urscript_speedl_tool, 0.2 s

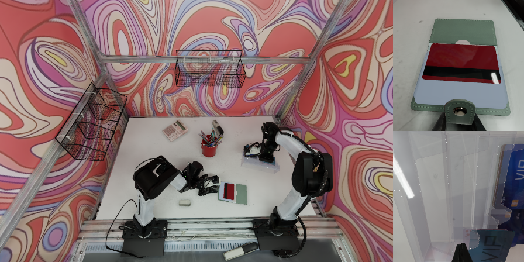R 371 800 447, 1 100 0, 26 0 97, 0. L 110 875 309, 86 51 -9, -9 -2 -100, 21. Camera 888, 0 77 63, 100 -1 0

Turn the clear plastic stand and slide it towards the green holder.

speedl(in_tool([0.003, 0.003, -0.034, 0.00, 0.00, 0.00]), a=5) # right
rq_move(255) # right
speedl(in_tool([0.000, 0.000, 0.000, 0.00, 0.00, 0.00]), a=5) # left
rq_move(216) # left
